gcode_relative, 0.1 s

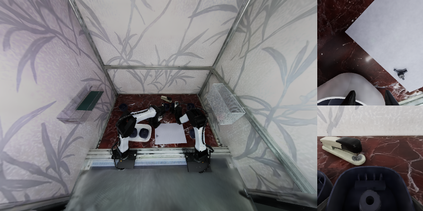R 509 -156 54, 95 5 -30, 5 -100 0, 84. L 236 71 81, -6 8 -100, -61 -79 -2, 38. Camera -140 32 867, 63 0 -78, 3 -100 2

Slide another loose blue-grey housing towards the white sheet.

T1 G91 G1 X0.9 Y0.0 Z-0.9 A0.0 B0.0 C0.0 S77.7
T2 G91 G1 X14.2 Y6.5 Z1.5 A-0.4 B-1.1 C10.7 S38.0
